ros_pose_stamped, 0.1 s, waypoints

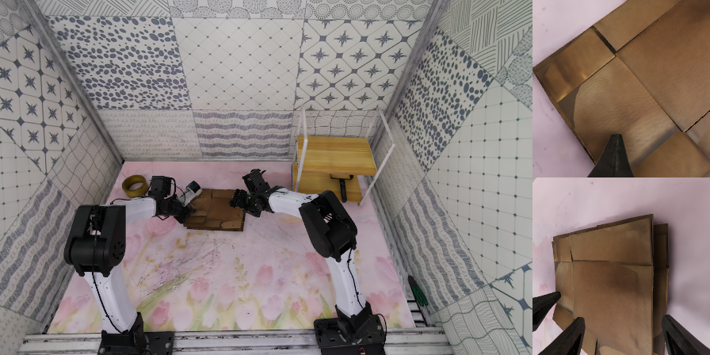R 438 11 53, 41 49 -77, -9 -81 -57, 69. L 444 192 29, 42 -44 -79, -74 -67 -1, 0. Camera -133 -28 888, 64 -7 -76, -7 -100 2
right_pose: {position: {x: 0.4383, y: 0.0106, z: 0.0525}, orientation: {x: -0.935, y: 0.107, z: -0.184, w: 0.285}}
right_gripper: {position: 0.0691}
left_pose: {position: {x: 0.4444, y: 0.1922, z: 0.0286}, orientation: {x: 0.866, y: -0.384, z: 0.296, w: 0.125}}
left_gripper: {position: 0.0000}

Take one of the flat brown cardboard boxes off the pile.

right_pose: {position: {x: 0.4384, y: 0.0104, z: 0.0513}, orientation: {x: -0.939, y: 0.113, z: -0.187, w: 0.267}}
right_gripper: {position: 0.0702}
left_pose: {position: {x: 0.4413, y: 0.1935, z: 0.0174}, orientation: {x: 0.872, y: -0.380, z: 0.283, w: 0.123}}
